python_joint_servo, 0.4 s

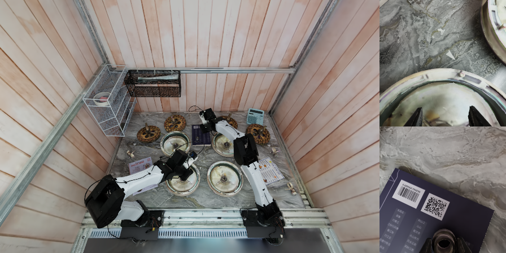R joints 26 145 125 -36 2 1, 563 -46 33, 50 20 -84, 40 -92 2, 23. L joints -43 77 40 -17 4 4, 231 66 76, 36 -45 -81, -76 -65 3, 45. Camera -138 49 907, 64 1 -77, 0 -100 -2
right.servo_j([0.450, 2.538, 2.185, -0.635, 0.032, 0.014])
right.gripper.move(0.023)
left.servo_j([-0.758, 1.340, 0.698, -0.305, 0.075, 0.068])
left.gripper.move(0.045)

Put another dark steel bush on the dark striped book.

right.servo_j([0.448, 2.547, 2.181, -0.602, 0.009, 0.002])
right.gripper.move(0.000)
left.servo_j([-0.764, 1.323, 0.753, -0.214, 0.080, 0.072])
left.gripper.move(0.046)
